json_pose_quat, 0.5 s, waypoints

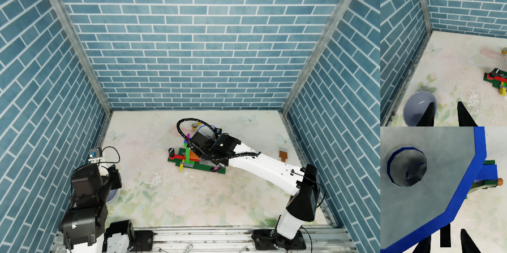R 276 -43 208, 50 -9 -86, -20 -98 -1, 36. L 186 341 293, 83 17 -52, 20 -98 1, 30. Camera -126 62 903, 64 -1 -77, -1 -100 1
{"right": {"position": [0.276, -0.043, 0.208], "rotation": [0.021, 0.960, -0.096, 0.262], "gripper": 0.036}, "left": {"position": [0.186, 0.341, 0.293], "rotation": [0.047, -0.868, -0.090, -0.485], "gripper": 0.030}}

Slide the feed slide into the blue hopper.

{"right": {"position": [0.247, -0.073, 0.251], "rotation": [0.036, 0.963, -0.093, 0.249], "gripper": 0.037}}
